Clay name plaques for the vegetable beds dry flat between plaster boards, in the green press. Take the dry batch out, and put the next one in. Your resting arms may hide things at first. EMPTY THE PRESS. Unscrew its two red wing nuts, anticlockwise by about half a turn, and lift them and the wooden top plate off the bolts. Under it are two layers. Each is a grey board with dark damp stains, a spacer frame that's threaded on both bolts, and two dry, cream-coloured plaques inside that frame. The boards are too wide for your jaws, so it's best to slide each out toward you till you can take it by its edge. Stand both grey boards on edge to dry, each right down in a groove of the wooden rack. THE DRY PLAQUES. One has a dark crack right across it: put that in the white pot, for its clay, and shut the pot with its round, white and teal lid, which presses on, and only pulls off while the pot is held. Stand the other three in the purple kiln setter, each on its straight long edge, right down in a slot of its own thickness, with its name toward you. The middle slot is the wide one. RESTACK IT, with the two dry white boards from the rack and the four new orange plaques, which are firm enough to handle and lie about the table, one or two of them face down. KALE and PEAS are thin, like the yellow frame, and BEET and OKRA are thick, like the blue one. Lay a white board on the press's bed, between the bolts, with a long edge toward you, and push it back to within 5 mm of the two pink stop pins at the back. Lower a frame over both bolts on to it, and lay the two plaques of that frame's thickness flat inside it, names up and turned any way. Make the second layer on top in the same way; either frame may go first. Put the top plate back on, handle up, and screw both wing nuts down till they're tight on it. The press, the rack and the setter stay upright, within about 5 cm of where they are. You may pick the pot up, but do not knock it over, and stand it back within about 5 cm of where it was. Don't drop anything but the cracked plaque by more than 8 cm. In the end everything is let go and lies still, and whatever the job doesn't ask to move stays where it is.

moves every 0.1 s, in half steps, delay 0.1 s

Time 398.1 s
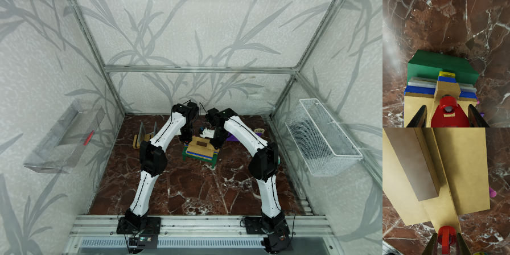C551 R539688365501600499560501580020 L496687378506599510505490599046

R501504499497652500490 L502492504
R501504499497642500490 L502496504
R501504499497634500490 L502498504
R501502499497614500490 L502498504
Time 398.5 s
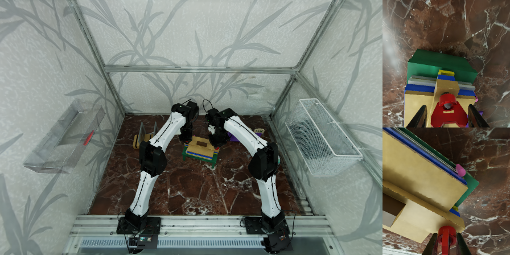C551 R538688365500600499597501523020 L496686378506599511505489599046

R501502499497598500490
R501502499500566500490
R501502499500540500490
R501502499500522500490
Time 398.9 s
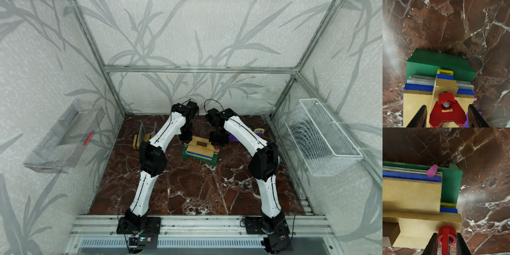C551 R538688365499600499598501479020 L496686378507599511505489599046

R501502499500510500490
hold
hold
hold
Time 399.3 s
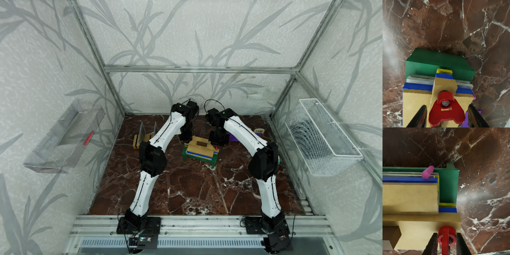C551 R538688365499600499596501473020 L496686378507599512505488599046

L500502500500500500488
L499504499499500501488
L499504499499500501493
hold
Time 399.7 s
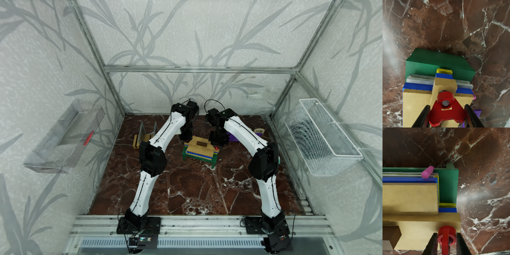C551 R538688365499600499596501472020 L496686378507599512505488599038

hold
hold
L500504500499510501506
L500504500500520503500
L500506500502540504500
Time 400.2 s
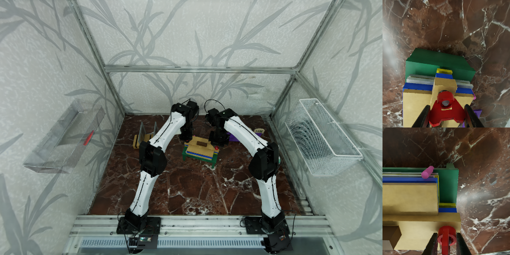C551 R538688365499600499596501472020 L496686378507599512507488599038

L500508500502556507500
L500508500505582510500
L500508500505604512500
L500508500506624514500
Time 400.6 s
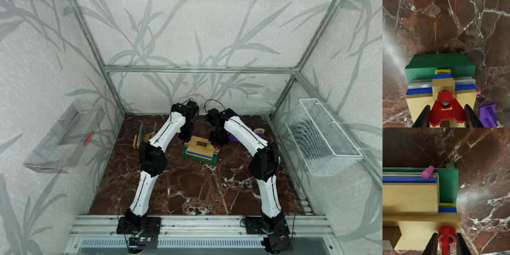C551 R538688365499600499596501472020 L496685378507599511533487593038

L500508500507638517500
L500510500508646518500
L500510500508652518500
L499512501507644517500
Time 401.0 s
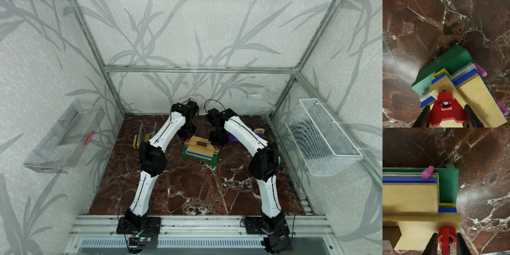C551 R538688365499600499596501472020 L496685378508599510582488556038

L500500500500500500500
L500500500500500500500
L500500500499486499500
hold
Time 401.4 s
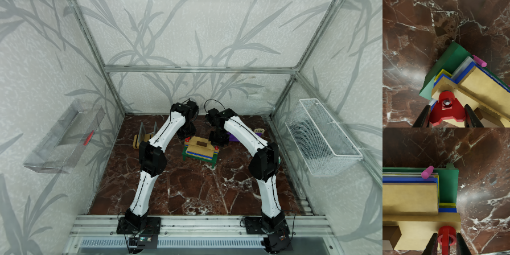C551 R538688365499600499596501472020 L496685378508599509592489537038

hold
L501502501500514500500
L500502500500526500500
L500502500500540500500
L503502500500550500500
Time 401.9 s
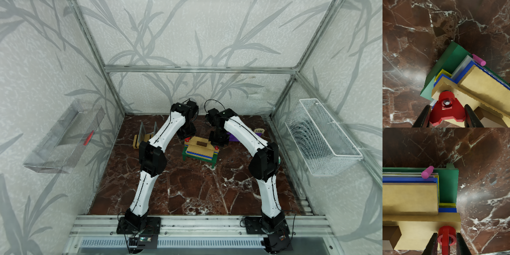C551 R538688365499600499596501472020 L496685378508599509595489531037

L504502498501556499500
L503502500501560499500
L503502500501562499500
L504504498503566497500
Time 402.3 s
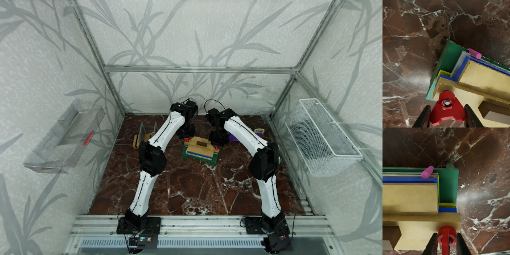C551 R538688365499600499596501472020 L496685378509599508599490509037

L506504500503564497500
L506504500504562498500
L504504501504552498500
L504504501503542497500
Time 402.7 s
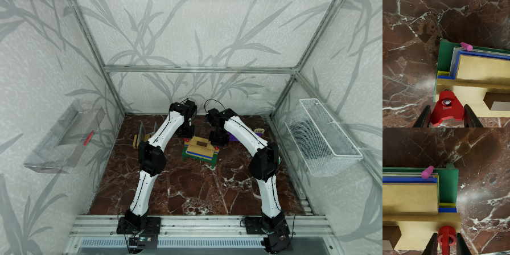C551 R538688365499600499596501472020 L496685378511599507598490482036

L504504501501528496500
L504504501498518496500
L504504501498510496500
L504504501498506496500
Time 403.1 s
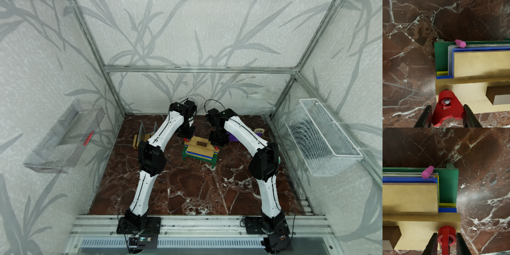C551 R538688365499600499596501472020 L496685378511599506595491469035

L506504503
L506504503
L506504503498502496514
L506504503
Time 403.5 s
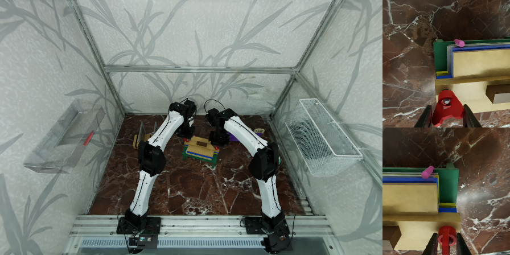C551 R538688365499600499596501472020 L496685378512599505594490468037

L503504503500500497494
L500508503500500500486
L499508501499500501492
L504508498
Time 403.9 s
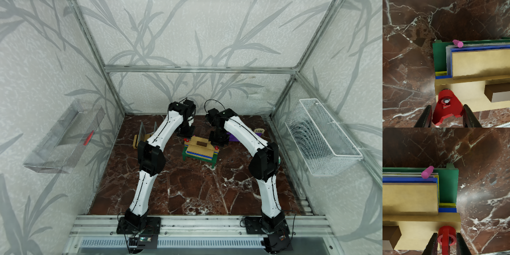C551 R538688365499600499596501472020 L496685378514599505594489468034

L501508499
L500508500
L500508500
L500508500
L500506500
L500506500
L500504500
L499504499
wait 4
L499502499500498500525
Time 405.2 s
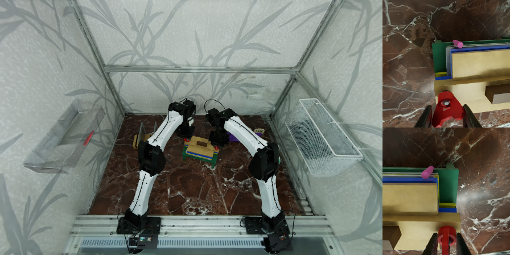C551 R538688365499600499596501472020 L496685378514599505594488467034

L499502499500498500525
L500496500501498501514
L502486504
L500486506
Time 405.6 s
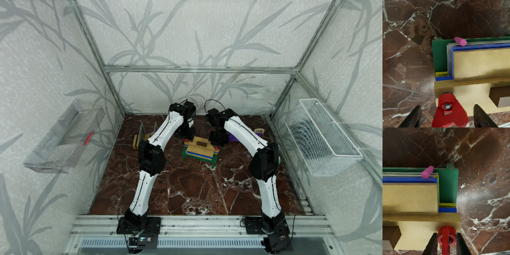C551 R538688365499600499596501472020 L496687378513599503594489467059

L500488506
L502490504506484505500
L503492503508468512500
L501496501503428508500
